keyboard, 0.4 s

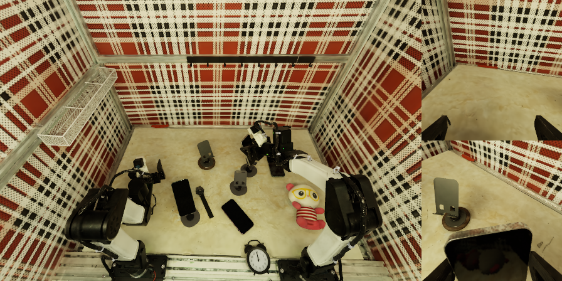R 168 658 554, -59 50 64, 73 0 68, 72. L -285 694 477, -11 8 99, 99 -7 12, 89. Camera 841, -1 75 66, 100 1 0

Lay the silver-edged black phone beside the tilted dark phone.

R> d3 f3 s5 k1 e1 l1 x14
